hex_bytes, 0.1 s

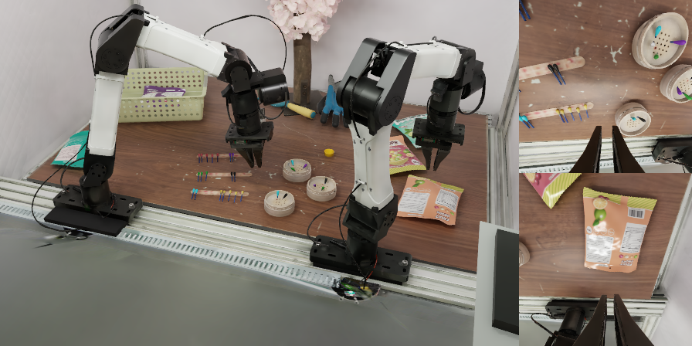R 370 688 1058, 1 100 4, 95 1 -30, 11. L -13 741 1149, 15 99 2, 97 -15 -19, 14. Camera 828, 0 56 83, 100 0 0

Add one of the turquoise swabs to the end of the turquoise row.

800800800800800800E0E7898D881B82D815823D69
